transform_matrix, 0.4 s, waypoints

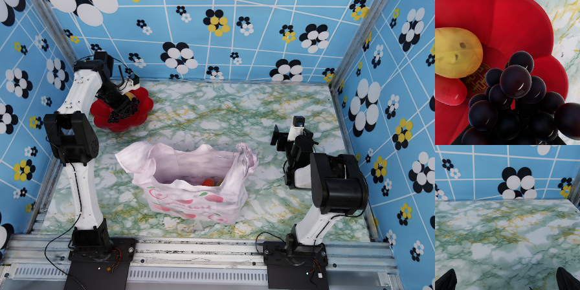R 421 -316 104, 97 -3 -24, -3 -100 0, 92. L 499 316 107, 19 -9 -98, -62 -79 -5, 60. Camera -137 -49 900, 52 0 -86, 2 -100 1
right matrix: 0.241 -0.028 0.970 0.421 -0.008 -1.000 -0.027 -0.316 0.970 -0.001 -0.242 0.104; gripper: 0.092
left matrix: 0.765 -0.615 0.190 0.499 -0.611 -0.787 -0.088 0.316 0.204 -0.049 -0.978 0.107; gripper: 0.060

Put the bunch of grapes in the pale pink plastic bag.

left matrix: 0.656 -0.704 0.272 0.462 -0.671 -0.709 -0.218 0.271 0.346 -0.040 -0.937 0.206; gripper: 0.055
